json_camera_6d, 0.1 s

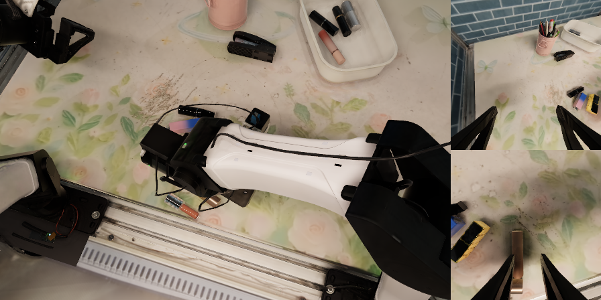R 26 44 689, 28 5 96, 84 47 -26, 42. L -271 -218 652, 48 -31 82, 80 55 -26, 92. Camera 694, 0 -40 -91
{"right": {"position": [0.026, 0.044, 0.689], "rotation": [0.463, -0.882, -0.091, 0.842, 0.470, -0.265], "gripper": 0.042}, "left": {"position": [-0.271, -0.218, 0.652], "rotation": [0.372, -0.779, -0.505, 0.796, 0.548, -0.259], "gripper": 0.092}}

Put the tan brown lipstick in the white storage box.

{"right": {"position": [0.017, 0.048, 0.714], "rotation": [0.461, -0.883, -0.083, 0.854, 0.467, -0.227], "gripper": 0.042}, "left": {"position": [-0.271, -0.218, 0.652], "rotation": [0.372, -0.780, -0.504, 0.795, 0.547, -0.260], "gripper": 0.092}}
